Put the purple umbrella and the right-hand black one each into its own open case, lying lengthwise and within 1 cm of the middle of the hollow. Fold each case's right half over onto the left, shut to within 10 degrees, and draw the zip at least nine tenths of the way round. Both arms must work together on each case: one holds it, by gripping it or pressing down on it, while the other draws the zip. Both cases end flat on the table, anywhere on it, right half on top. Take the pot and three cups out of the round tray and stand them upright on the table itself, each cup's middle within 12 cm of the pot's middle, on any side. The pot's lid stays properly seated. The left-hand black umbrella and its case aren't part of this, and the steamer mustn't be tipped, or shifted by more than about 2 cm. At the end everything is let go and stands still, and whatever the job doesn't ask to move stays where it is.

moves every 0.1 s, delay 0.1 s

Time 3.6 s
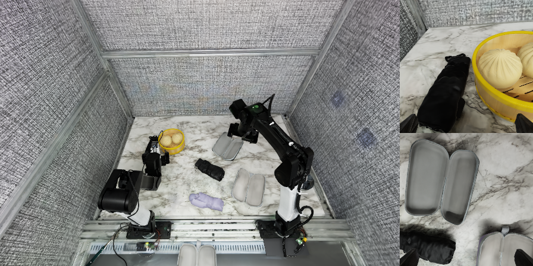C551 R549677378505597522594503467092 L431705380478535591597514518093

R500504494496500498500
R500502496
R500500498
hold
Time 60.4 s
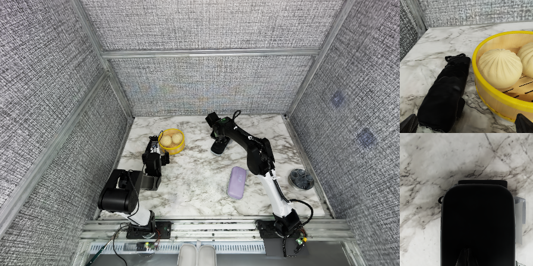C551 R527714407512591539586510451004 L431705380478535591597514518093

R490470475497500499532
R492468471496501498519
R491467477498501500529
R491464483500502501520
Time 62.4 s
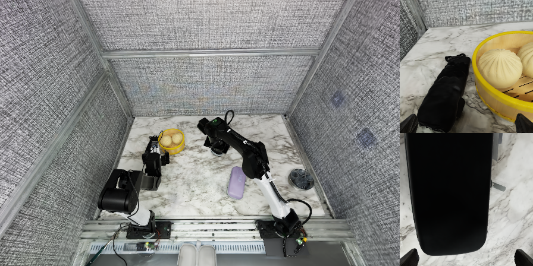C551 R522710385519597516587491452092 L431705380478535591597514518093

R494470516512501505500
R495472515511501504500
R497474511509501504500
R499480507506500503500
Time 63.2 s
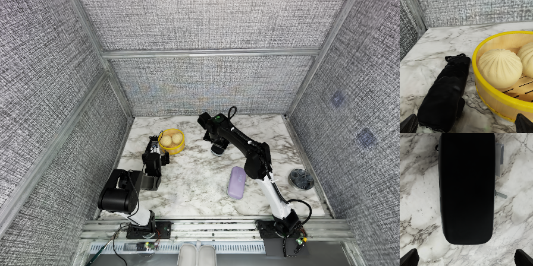C551 R520701389515595527587501450092 L431705380478535591597514518093

R501508499
R501507499
R501507499
R501507499
R501507499
R500507499
R500507499
R500506499
R500503499
hold
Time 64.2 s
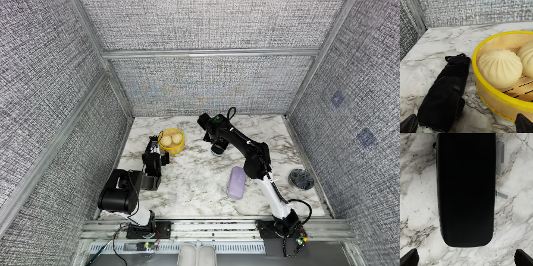C551 R520703389515595526587499450092 L431705380478535591597514518093

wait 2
R500506499
R499512499
R499517499
R496514502502499502500
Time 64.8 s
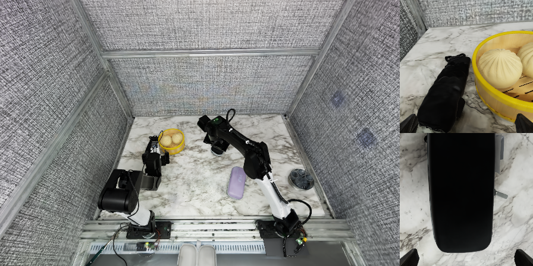C551 R522709388518596523587495450092 L431705380478535591597514518093

R495511504503498503500
R494507507505498504500
R495506509505499504500
R496503510505499505500
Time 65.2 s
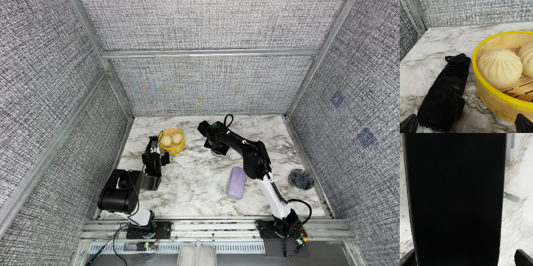C551 R522718388519596522587494451092 L431705380478535591597514518093

R496495510505499505500
R498496510504499504500
R498495509504499504500
R499497509503499503500
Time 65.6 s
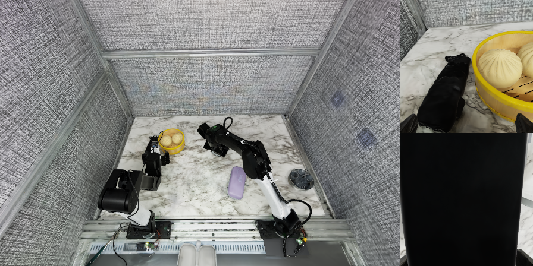C551 R521721389517596524587497451092 L431705380478535591597514518093

R500496507502499503500
R500496508502500503500
R502499507502500502500
R503502507
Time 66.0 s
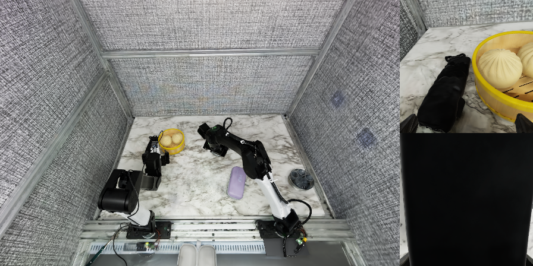C551 R520722390516595525588498452092 L431705380478535591597514518093

R504504506
R503502507
R503501506
R503500505
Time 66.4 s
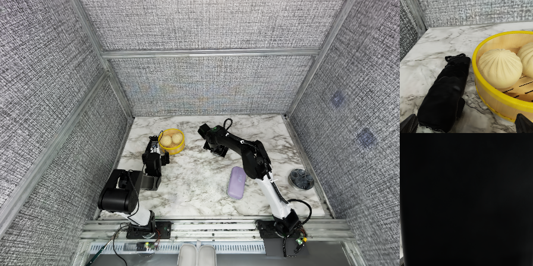C551 R521723390516595526588498452092 L431705380478535591597514518093

R503500504
R504500504
R504500504
R503500503
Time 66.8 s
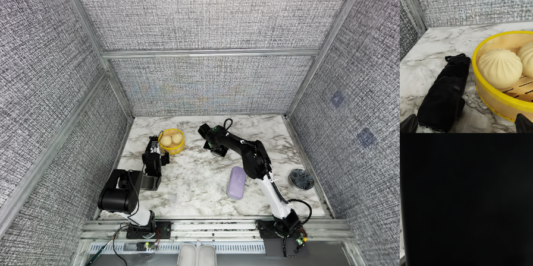C551 R521723391516595526588499452092 L431705380478535591597514518093

hold
hold
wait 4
R499499499500500501491 L512496493
R499499499500500501491 L525491485
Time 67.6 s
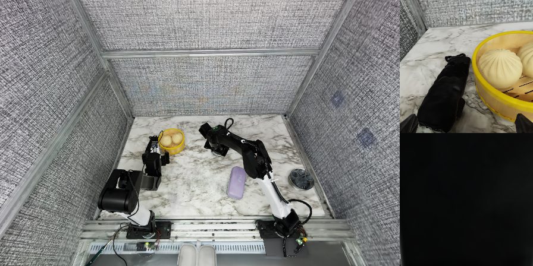C551 R522723391515595526588499452089 L432705380478535591597514518093

R499499500500500500482 L534487478
R499497501501500500482 L521491482
R500489497501500501482 L516499480496495499493
R501482492501500501491 L518507477493495499493
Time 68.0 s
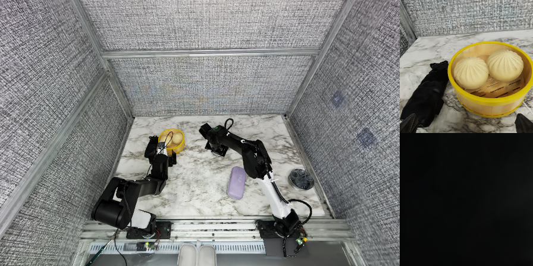C551 R522724391515596525588499452081 L443699376482532593598513515090

R501479489501500500491 L523505476493497499500
R503478482501500501491 L525503475494497499491
R504478476 L524504475493496498491
R503478477 L520503480494495499495
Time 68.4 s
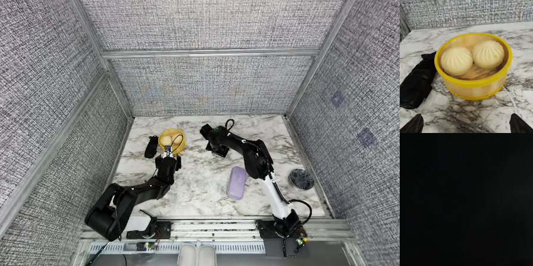C551 R524724386516596522588496452081 L455700368485538591599512511078

R499481478504501502490 L520501480494495498490
R497485480506501503490 L521502479493495498491
R498486485506501503490 L517502481494496498495
R498490487506502502490 L519501480494496498490
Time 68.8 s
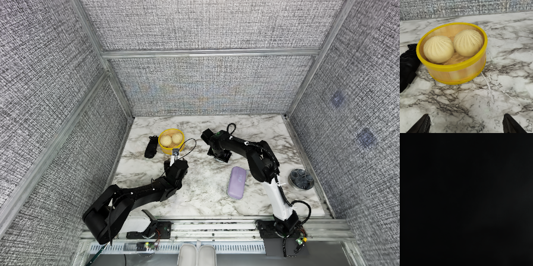C551 R526724377516596522588495453081 L466700363489543590599509508069

R497496491506502502490 L520502478494495498491
R498497493505502502490 L517501481495496499495
R498496494503501501490 L519502480495496499489
R498495495 L519506479493495500491
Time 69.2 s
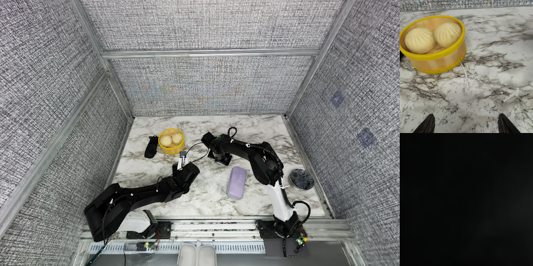C551 R526724376515596525588499452081 L475699357492547588600505507055

R498495495 L517505481494496501494
R498495495501501501514 L520504480494496501488
R498495495501501501513 L519505478494496501491
R498495496501501501510 L520504478494496501494
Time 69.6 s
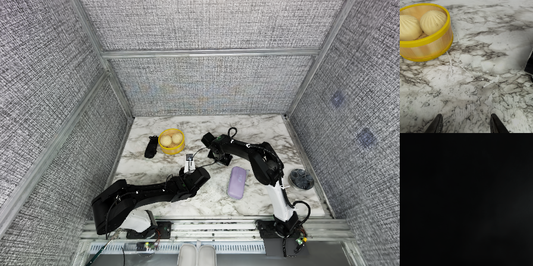C551 R526725375515596525588498452092 L485700351494553585600502505040

R497485498 L521504477494497501486
R498477498 L520503477495496501491
R498471497 L524503476494497501493
R498477499 L512503483496497502500
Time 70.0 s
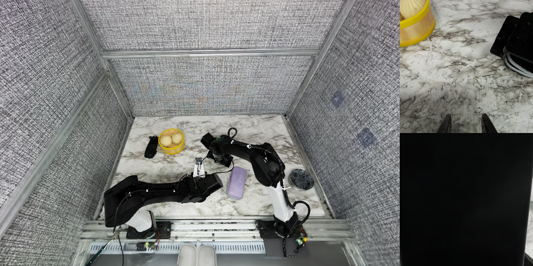C551 R525721373515596525587499451092 L498701344498558581600498503029

R497471499 L499502492498496504500
R497466497 L489503497499496505500
R503461506498500500500 L489502499500497505500
R508459515497500502500 L492501499500498505500
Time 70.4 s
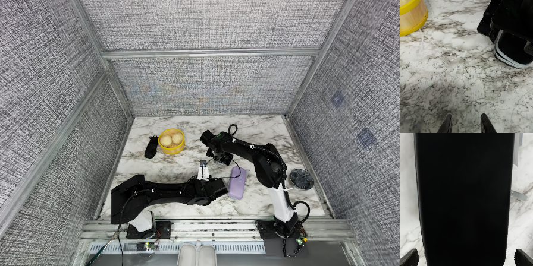C551 R523712373514596526587500451092 L500701342498560580600498504027

R517470526494500503500 L493500500500498505500
R525485529491499502500 L494500500501498504500
R526499525489498500500 L495499501501499503500
R521511519488497499500 L496499501
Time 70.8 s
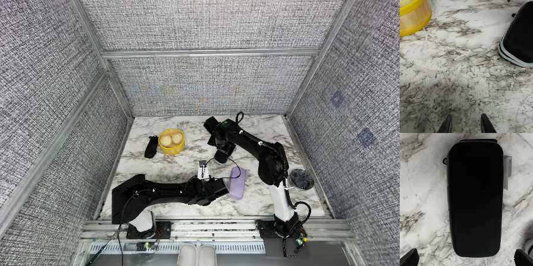C551 R528700384508596526586506449092 L498702341495560580600501506027

R514515513488496499500 L498499501
R510512512490496500500
R508509510491496500500
R510508510492497500500
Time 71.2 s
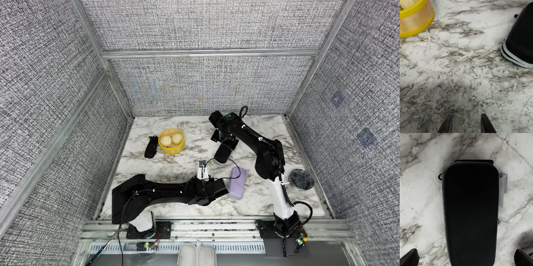C551 R530701388507598519586503450092 L498701341494560580600502506027

R510509509493497499500
R510510507493498499500
R509511507494498499500
R509511508494498500500
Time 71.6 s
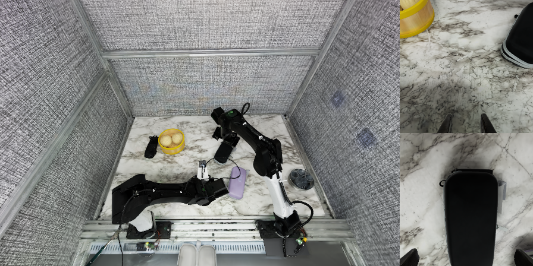C551 R532700390506598516587503450092 L498701341494560580600502506027

R509511507494498500500
R507511506495498499500
R506512503495498499500
R504512501496498499500
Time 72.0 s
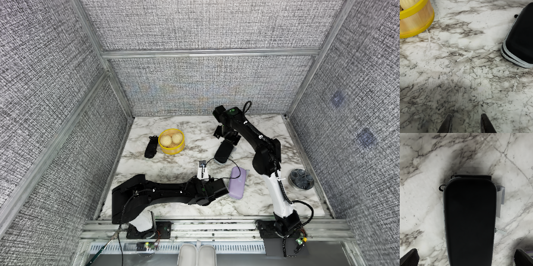C551 R533700392506599515587502451092 L498701341494560580600502506027

R504512502496498499500
R504512502496499499500
R503511502497499499500
R503507502
